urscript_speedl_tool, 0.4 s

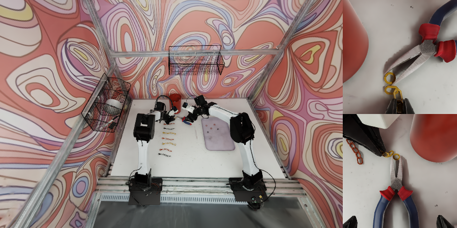R 100 807 628, -56 77 29, 42 -4 91, 82. L -17 867 646, 62 71 33, 48 -1 -87, 9. Camera 880, -3 78 63, 100 4 0

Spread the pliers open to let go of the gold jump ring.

speedl(in_tool([-0.042, -0.011, 0.013, 0.09, -0.14, 0.04]), a=5) # right
rq_move(73) # right
speedl(in_tool([0.000, 0.000, 0.000, 0.00, 0.00, 0.00]), a=5) # left
rq_move(241) # left
